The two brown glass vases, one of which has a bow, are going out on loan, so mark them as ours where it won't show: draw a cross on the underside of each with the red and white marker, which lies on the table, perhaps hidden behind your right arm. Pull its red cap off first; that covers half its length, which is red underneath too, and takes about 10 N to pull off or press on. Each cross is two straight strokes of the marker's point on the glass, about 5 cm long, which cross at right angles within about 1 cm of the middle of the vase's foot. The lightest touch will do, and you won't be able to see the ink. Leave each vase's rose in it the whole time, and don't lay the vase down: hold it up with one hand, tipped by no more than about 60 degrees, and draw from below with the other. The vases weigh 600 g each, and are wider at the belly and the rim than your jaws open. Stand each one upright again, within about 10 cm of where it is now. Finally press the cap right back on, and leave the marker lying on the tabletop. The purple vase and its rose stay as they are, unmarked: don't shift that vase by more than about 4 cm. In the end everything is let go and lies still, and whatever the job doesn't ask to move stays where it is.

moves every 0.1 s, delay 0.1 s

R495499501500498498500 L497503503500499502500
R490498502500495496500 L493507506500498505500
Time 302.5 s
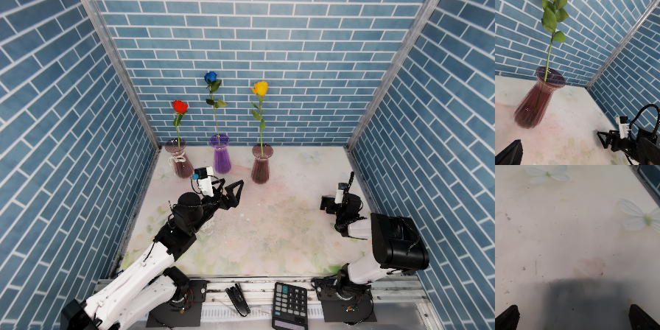C551 R608714373513554583599497487093 L490645350560506580570447452093

R470495505502486489493 L480520516499494513495
R451492507503477483493 L468532525498490522495
R434488507506469477489 L455544529495489529492
R429484505509466473493 L449551528493489534495
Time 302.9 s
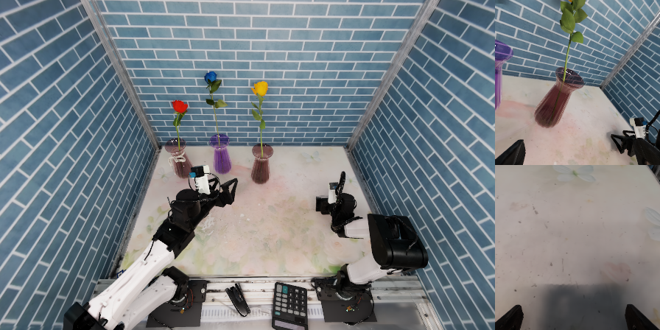C551 R597714374504554584599487503085 L482650356552514585579455459088

R427481501512465471489 L444552522491491535493
R426479497515465471493 L443552516489494534495
R427478491517466471489 L441551509487496533492
R428477487519466472493 L440550503485497531494
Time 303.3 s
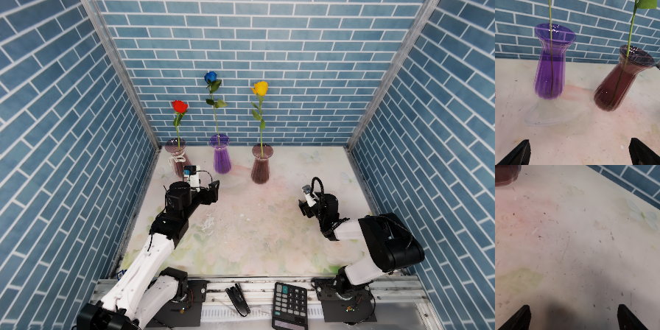C551 R573712374483549585584462539071 L462666364531537588595479475079

R430476482522467473490 L440549495483500529492
R431475478523468475493 L440548489482501527495
R433474472525468476489 L441546481480503523492
R434473468526469478493 L444545475479504521494
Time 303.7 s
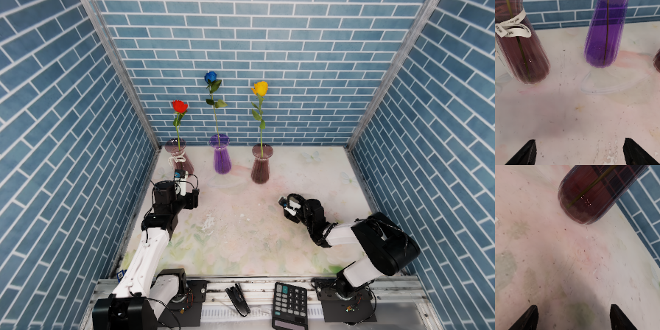C551 R549708366462543582551436558058 L440681363511558581599502485069

R438473463528470480490 L447544467477506517491
R440472460529470482493 L450543461476507514494
R449473461528474485491 L455541453476508509490
R455473463527477488495 L460538447477509505493
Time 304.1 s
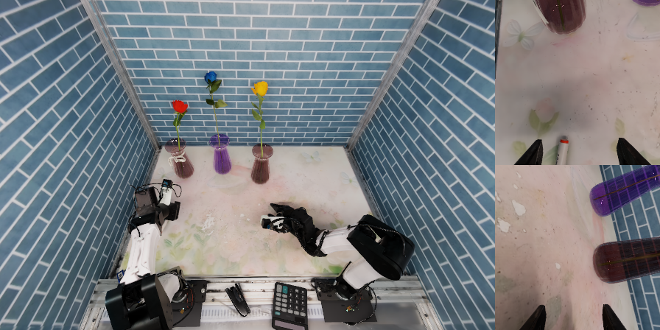C551 R527705353442537572514417554046 L420695353499576565598514486058

R471477475521485493500 L468534440478511500489
R484480486516491496500 L476533436479512496493
R494483497510497500500 L488526437483513491490
R498485500507499501500 L498520441488513488493
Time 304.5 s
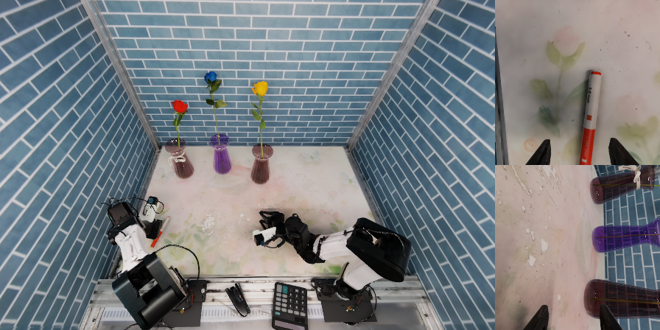C551 R518702344432532566495408540043 L405707335498588547598511483046

R498485500505500503500 L507510459493513489495
R498485500505500504500 L512504476497512491500
R498487500504500504500 L515499491500510493500
R498487500504500504500 L513497497501507494500
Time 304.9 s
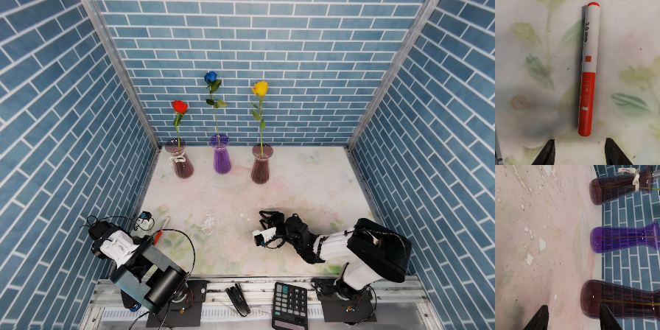C551 R518701345432531566494408538043 L402712322506592539597503476040

R498489499503500503500 L510497498501504494500
R498491500502500502500 L509497499500503494500
R499495500 L508497499500502494500
L508498499500501495500
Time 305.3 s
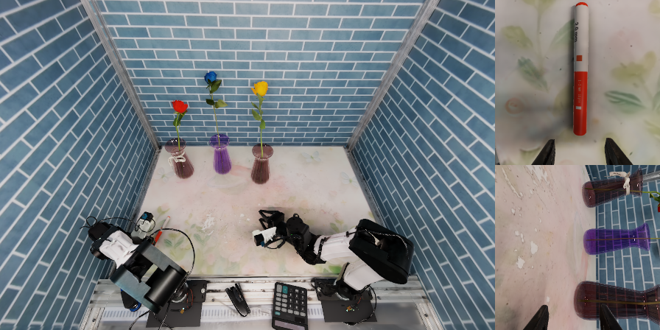C551 R518699344431528567496406535043 L403712321508592539596503472040

L508498499500501495500
L506499499500500496500
L503499499
hold
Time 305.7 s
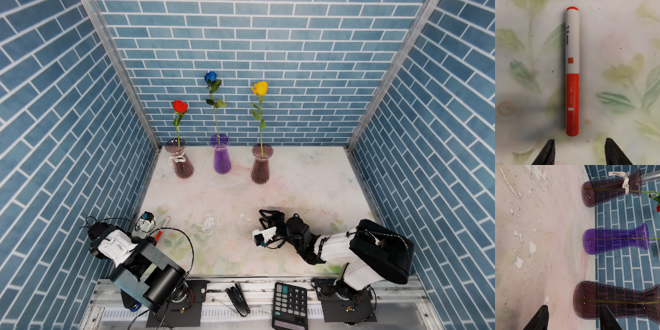C551 R518698344431527567497406535043 L405711321513591539596499471040

hold
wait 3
L499503502
L498505503
L496513507500501501500
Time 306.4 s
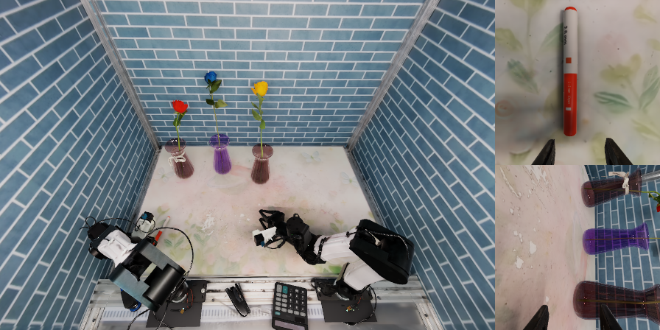C551 R518698344431527567497406535043 L406711321514591538596497471040

L496519509
L496519509500501501500
L499519507
L500517506
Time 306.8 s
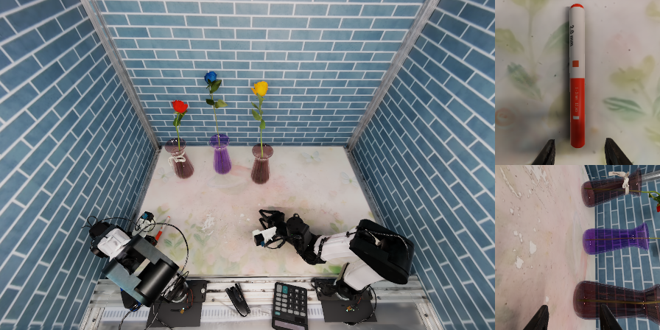C551 R518698344431528567497406535043 L404715323514591538595497470040

L502517505
L503516504500500501500
L503515504
L503515503
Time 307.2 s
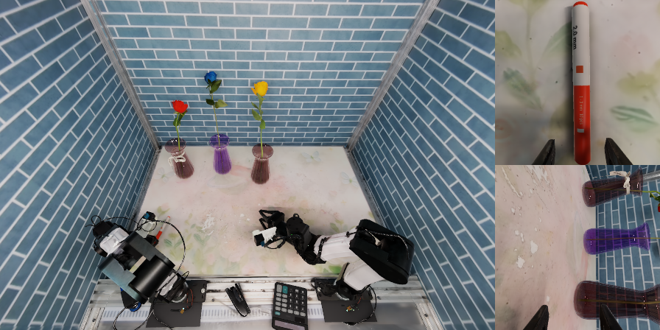C551 R518698344431528567496406535043 L404718325514591539595498470040

L504515503
L504512501
L503510501
L503508500
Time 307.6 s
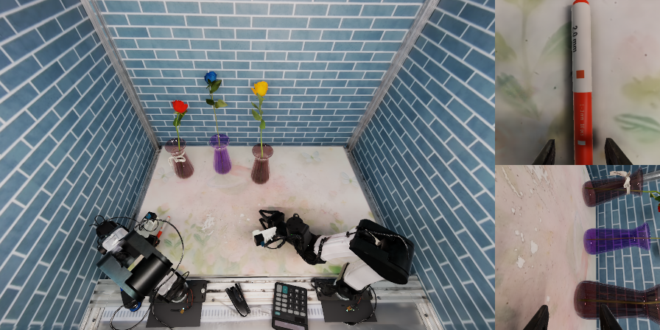C551 R518698344431528567496406535043 L404721326514591539595499469040

L504508499
L504508498
L505508498
L505507498
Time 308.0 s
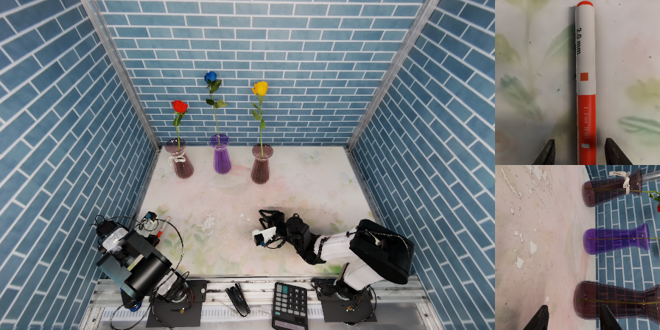C551 R518698344431528567496406535043 L403721327513591540595500469040

L504506498
L501503498
L499502498
L499501498
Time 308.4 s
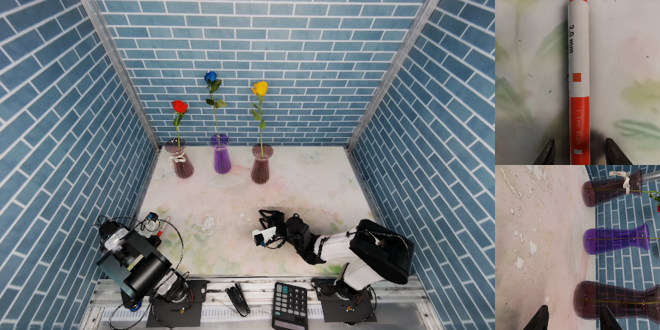C551 R518698344431528567496406535043 L405722326514591539595498470040

hold
hold
L499501499499500500460
L499500499499500500460
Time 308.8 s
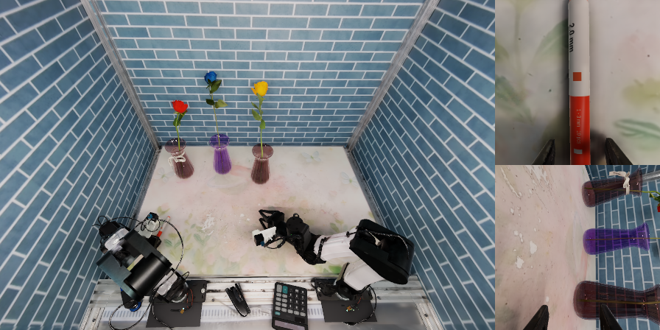C551 R518698344431528567496406535043 L405723326513591539595499470030

L501500499499500499481
L501500499499500499487
L501500499499500499487
L501500499499500499487
L501497499
L500493499
L501480504500502500490
